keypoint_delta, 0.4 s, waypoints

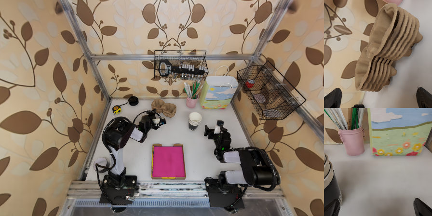R 347 792 504, 3 26 96, 100 2 -4, 92. L -48 804 613, 43 26 87, 28 87 -40, 92. Camera 899, -1 76 65, 100 1 0

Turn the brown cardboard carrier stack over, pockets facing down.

R500500500 L514519527478502515528482487
